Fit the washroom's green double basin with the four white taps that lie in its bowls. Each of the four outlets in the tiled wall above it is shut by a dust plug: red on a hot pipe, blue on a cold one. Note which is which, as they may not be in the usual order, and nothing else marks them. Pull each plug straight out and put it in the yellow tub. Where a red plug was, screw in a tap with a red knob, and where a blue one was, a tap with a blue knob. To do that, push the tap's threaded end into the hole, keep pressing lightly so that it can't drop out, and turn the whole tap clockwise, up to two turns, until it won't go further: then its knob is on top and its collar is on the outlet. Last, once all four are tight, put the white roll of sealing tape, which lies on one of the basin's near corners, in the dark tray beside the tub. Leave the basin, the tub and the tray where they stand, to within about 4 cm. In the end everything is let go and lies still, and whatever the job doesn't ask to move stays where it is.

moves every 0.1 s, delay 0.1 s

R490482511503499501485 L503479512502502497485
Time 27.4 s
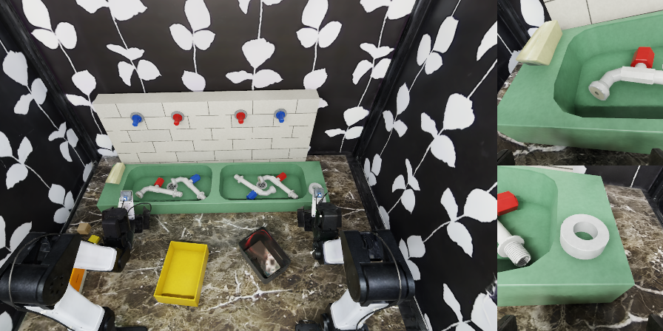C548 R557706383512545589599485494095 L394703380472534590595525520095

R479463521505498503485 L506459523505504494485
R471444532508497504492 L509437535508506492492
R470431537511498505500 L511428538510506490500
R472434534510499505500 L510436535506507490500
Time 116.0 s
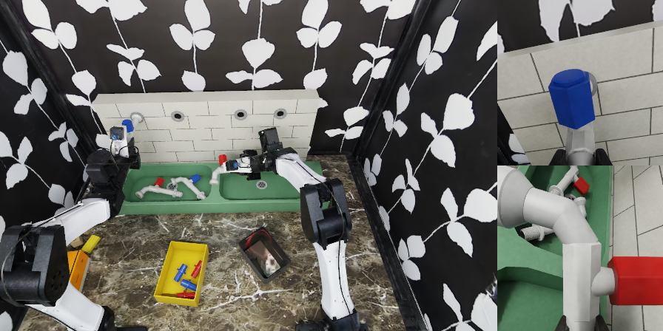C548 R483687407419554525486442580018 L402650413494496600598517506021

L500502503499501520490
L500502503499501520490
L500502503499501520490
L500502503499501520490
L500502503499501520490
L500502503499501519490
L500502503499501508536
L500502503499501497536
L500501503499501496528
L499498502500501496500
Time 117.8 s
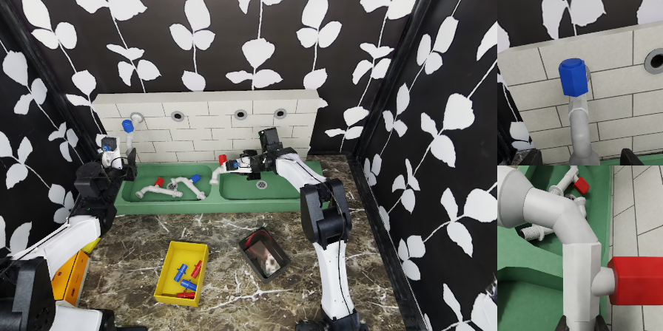C548 R483687407419554525486442580018 L404648398498499600599513502056

L525521477477516487514
L531523481476517487514
L537519485477517486508
L542516486478517486500
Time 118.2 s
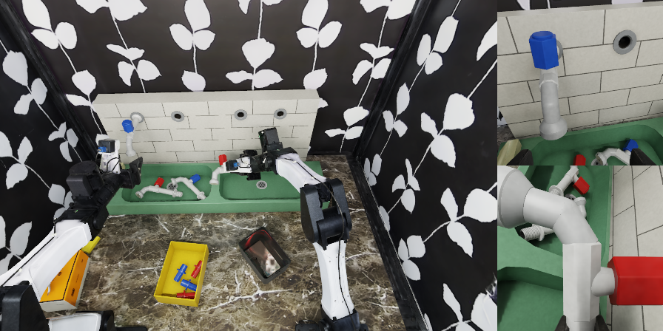C548 R483687407419554525486442580018 L410652392512517598599500488069

L548514489479517486500
L551516491478518486500
L551521495477517486500
L550522496477516486500
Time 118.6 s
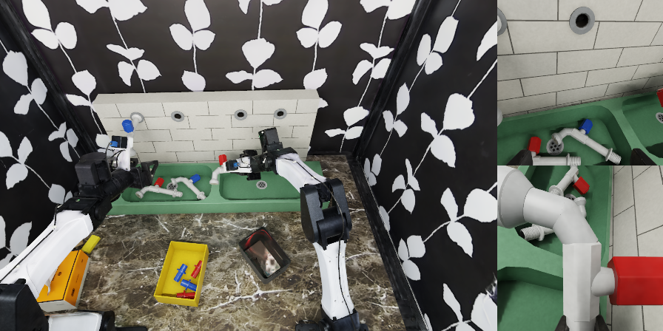C548 R483687407419554525486442580018 L424655391531531590595482473069

L536516495484512489500
L536513496484512489500
L538510497484513488500
L532505499488511491500
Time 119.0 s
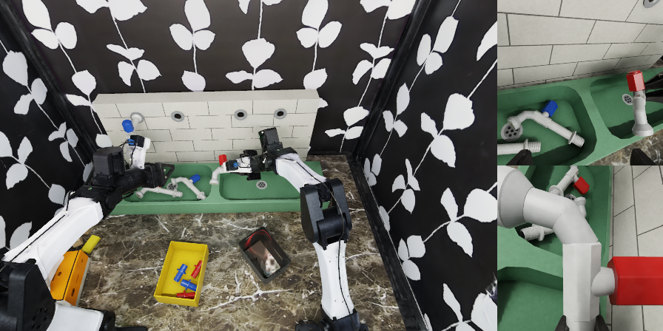C548 R483687407419554525486442580018 L436661392546542579588466467069

L534507498487512490500
L532508497486512490500
L530505499488511491500
L528506498488511491500
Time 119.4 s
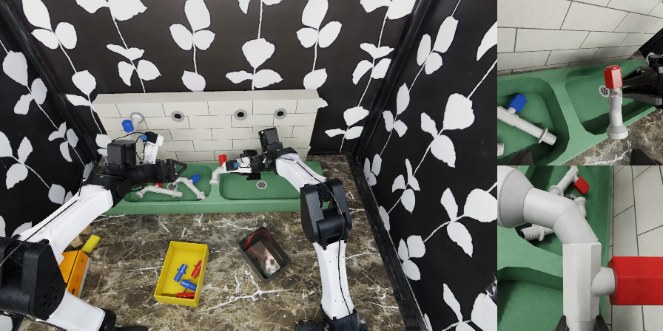C548 R483687407419554525486442580018 L446664393557546568581453464069

L524505496488511491500
L522503497489511492500
L520503496490510493500
L515502494493508495500
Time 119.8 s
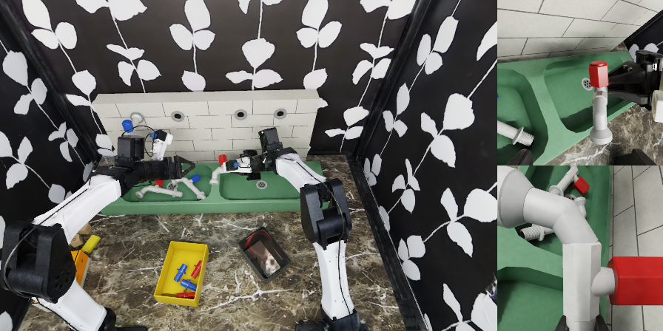C548 R483687407419554525486442580018 L452666395566548558574443463069

L513502494493507495500
L513501495493508495500
L514502497492508494500
L514503496492509494500
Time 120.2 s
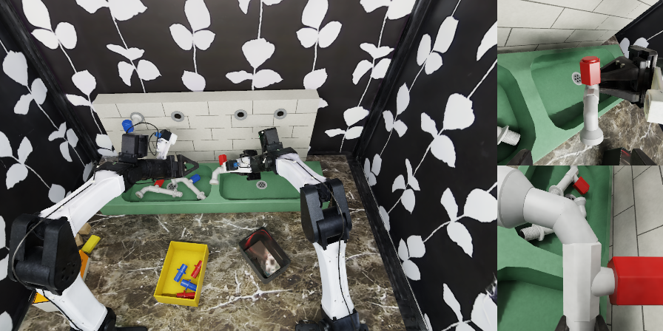C548 R483687407419554525486442580018 L455667395571548552569438463069

L513504495491509493500
L510502494493507495500
L507500494495505496500
L504498494497504498500
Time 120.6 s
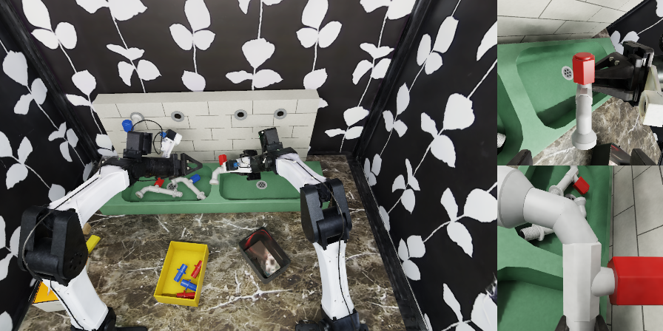C548 R483687407419554525486442580018 L458668395576547545564432464069

L503497495498503498500
L503498496499503499500
L502500496499502499500
L502499497
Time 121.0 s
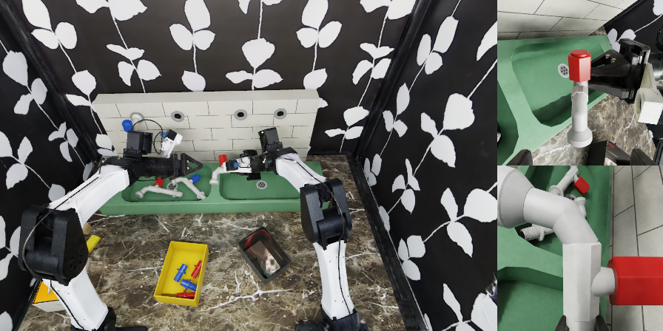C548 R483687407419554525486442580018 L458668394577547543562431464069

L501499498
hold
hold
hold
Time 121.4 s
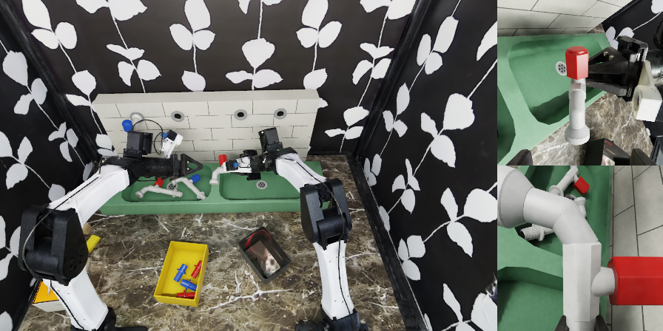C548 R483687407419554525486442580018 L459668394578547542562430464069

hold
L510510506501501500509
L519520512501501500509
L519521513501501500505
L525521515
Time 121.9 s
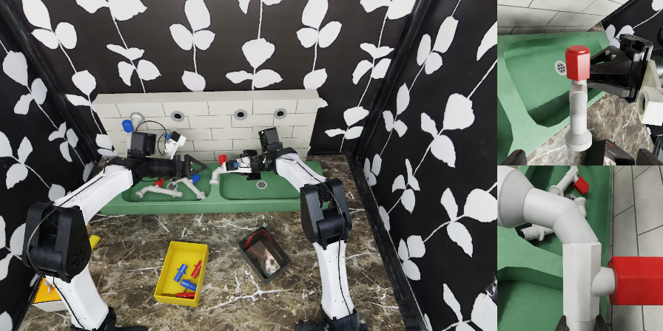C548 R483687407419554525486442580018 L462672395579547540561430463078

L525514517502498500500
L523508518504497500500
L521508517503497500500
L516507517503496500500
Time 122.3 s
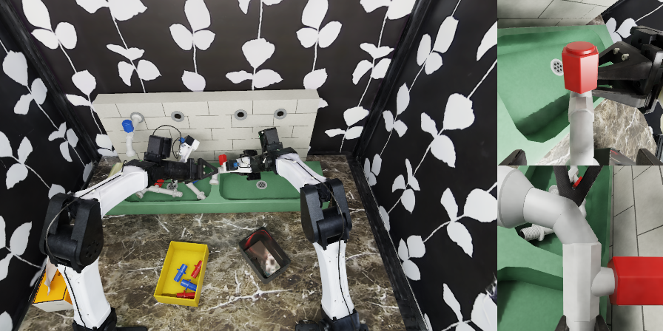C548 R483687407419554525486442580018 L470678397580547537560429462078

L514507516503496500500
L512506514502496500500
L510505512502496501500
L509503512502496501500
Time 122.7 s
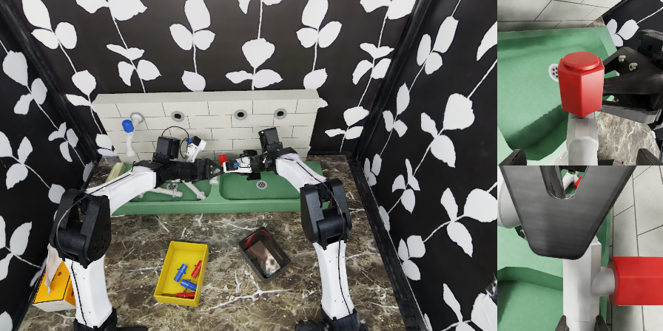C548 R483687407419554525486442580018 L475680400580547538560429462078

L508502511502496501500
L508502511502497500500
L508502510501497500500
L507502510501497500500
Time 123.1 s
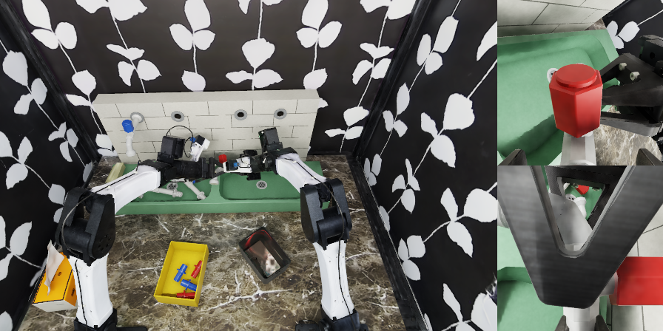C548 R483687407419554525486442580018 L477681402580547538560430462078

L505501508501497501500
L502501506501497501500
L501501506501497501500
L500503505501497501500
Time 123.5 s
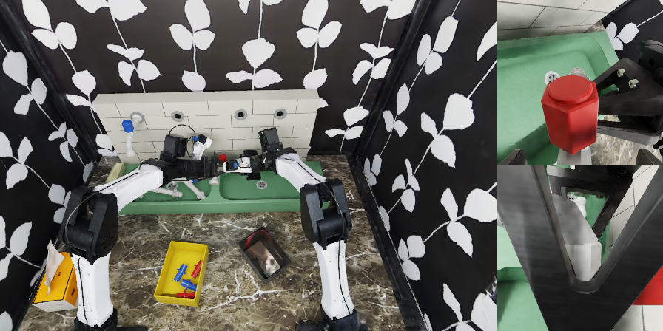C548 R483687407419554525486442580018 L479680403580546538560430461078

L500503505501497501500
L500503504501497501500
L500502503
L500502501
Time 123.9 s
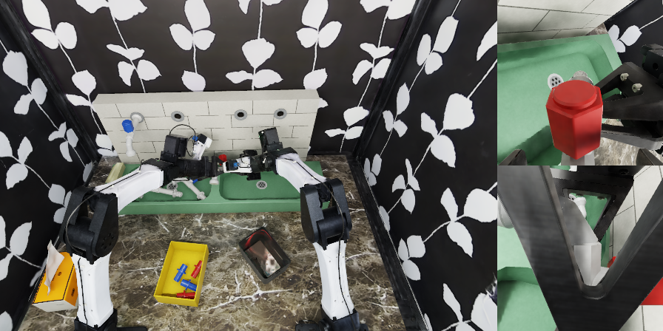C548 R483687407419554525486442580018 L479681404579547541561430462078

L500502500
L500502499
L500503498
L500503498
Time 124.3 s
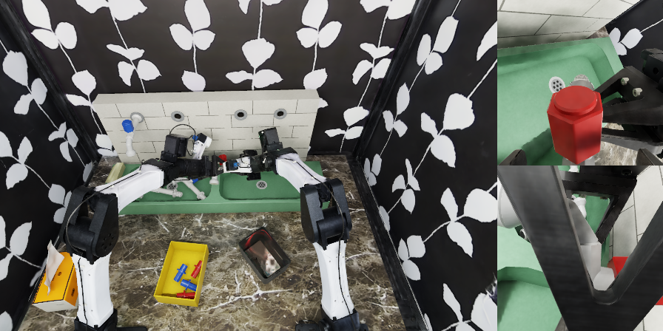C548 R483687407419554525486442580018 L479680405578546542561431462078

L499503498
L499503498
L499503498
L499502499
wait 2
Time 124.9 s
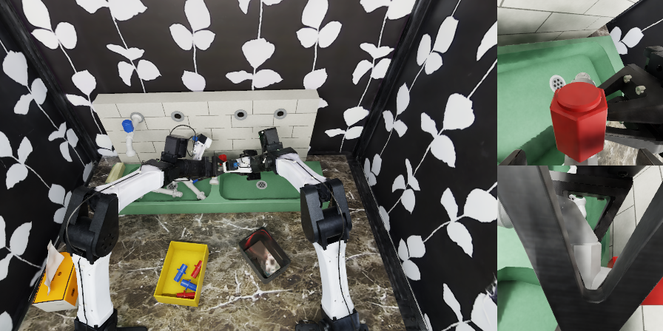C548 R483687407419554525486442580018 L479681404578547542562431463078

hold
L500499500500500500462
L499498501500500500462
L499499501500500500460
L499499501500500500460
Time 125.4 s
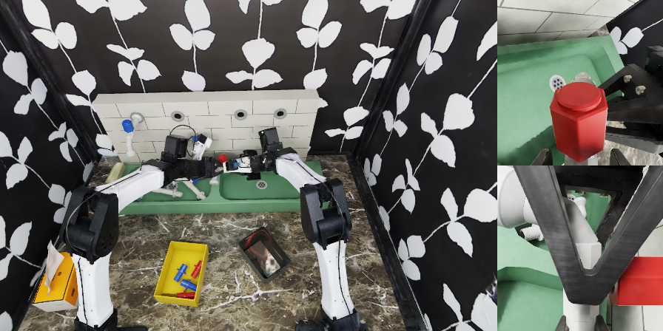C548 R483687407419554525486442580018 L479681404578547542562431463037

L499499501500500500469
L500498501500501499480
L499498501500500499480
L500498501500501500480
R500500500500500499523
R500500500500500499523
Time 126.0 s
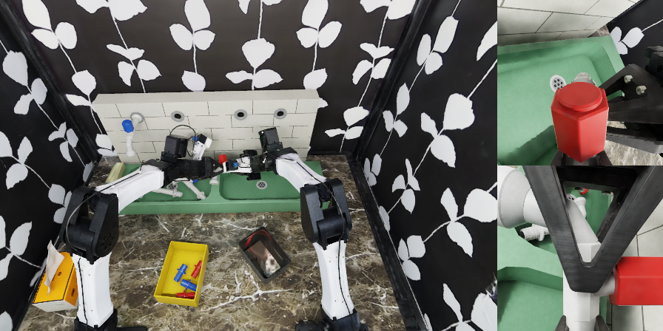C548 R484687407419554525486442580019 L479681404578547542562431463021

R500500500500500500519 L501498500
L501495500
L501492501
L501492501
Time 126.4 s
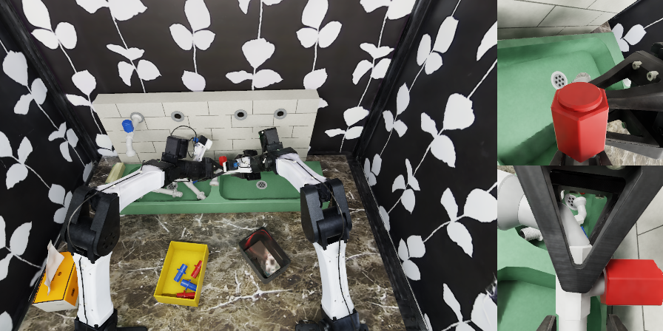C548 R484687407419554525486442580039 L479683404578548540562430464021

R512492496 L500494501
R524484491 L500496500
R531477487 L500497500
R535472484505498501500 L500498500
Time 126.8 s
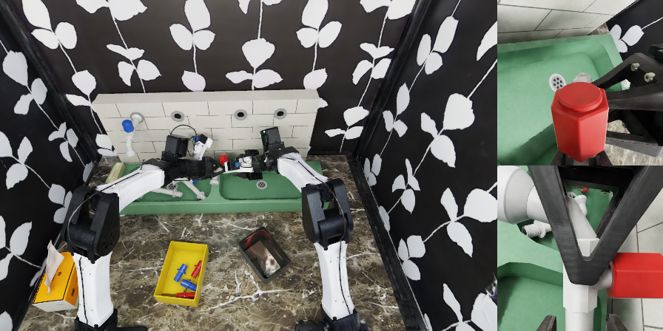C548 R487685407420554526486442580039 L479682404578547540561431463021

R533474480509495503500 L500498500
R522485478513491504500 L489490499503492498490
R514491480518488505500 L479482497506485497490
R507493484523487506500 L469474494508479496490
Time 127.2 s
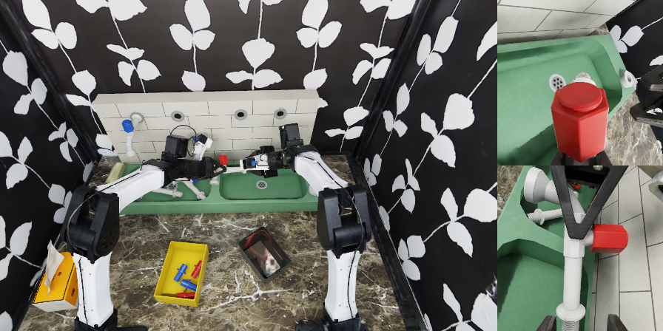C548 R498677403419551529486435575039 L478682403578547542562430463021

R504490485527486507500 L464462497511474494490
R503486485529486507517 L461454501513472493490
R502482485531486508517 L457457502513471493490
R501483489524489506510 L466470505510477495490
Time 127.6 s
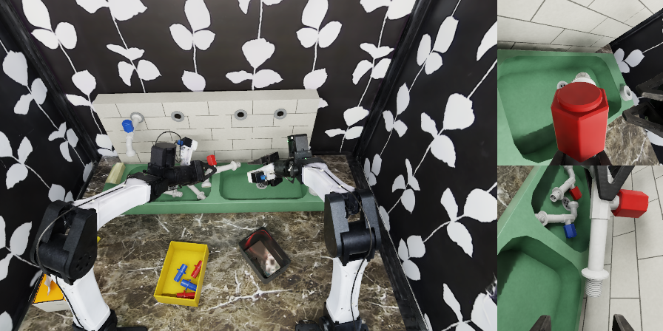C548 R500678399413541529483421559051 L470674399570541559566431470021

R500485487524489506500 L465473504509477495490
R501487485525489506500 L463475501508475495490
R501491485520491505500 L468481500506479496490
R501490484522491506500 L465474500508477495490
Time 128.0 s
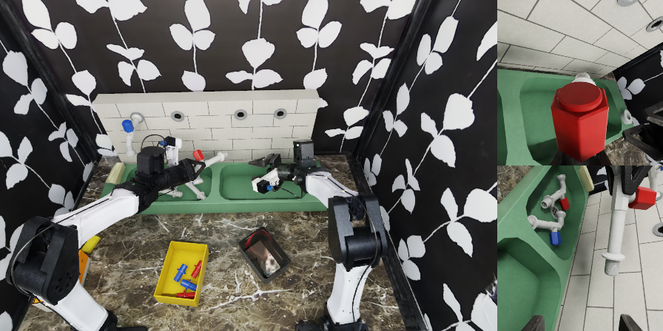C548 R501676396409530529483410540056 L462667397559534573569431477021

R501488483525490506500 L463471501510475494490
R502489478527488507500 L458474499509472494490
R502488477529488507500 L458472500510471493490
R502487476531488507500 L461472505511470493490
